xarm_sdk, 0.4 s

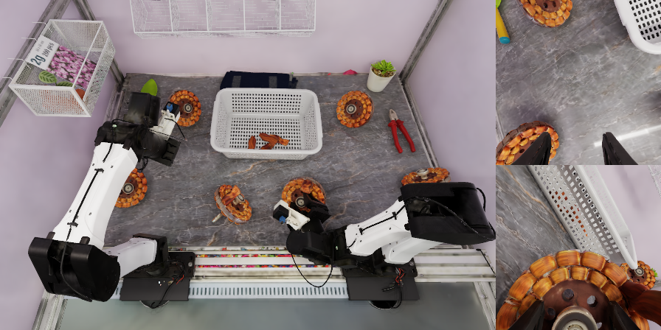R 169 -97 75, 94 19 -27, 33 -55 77, 52. L 264 276 200, 47 -1 -88, -34 -93 -17, 44. Camera -189 42 872, 51 1 -86, 0 -100 -2
right.set_servo_cartesian([168.6, -96.7, 75.0, 109.0, -35.5, 90.3])
right.set_gripper_position(500)
left.set_servo_cartesian([263.7, 276.3, 200.2, -169.3, -26.3, -24.9])
left.set_gripper_position(420)

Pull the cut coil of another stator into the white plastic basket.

right.set_servo_cartesian([168.8, -95.8, 75.1, 109.3, -36.9, 90.8])
right.set_gripper_position(427)
left.set_servo_cartesian([263.7, 276.3, 200.2, -169.2, -26.2, -24.9])
left.set_gripper_position(416)
